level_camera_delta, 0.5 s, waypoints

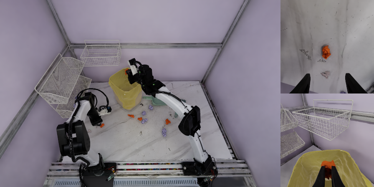R -77 557 634, -65 19 74, 75 0 66, 10. L -291 809 406, 5 100 2, 48 0 -88, 56. Camera 904, 0 78 63, 100 0 0

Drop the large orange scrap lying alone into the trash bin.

R500504500499500499494 L500500500500500500501
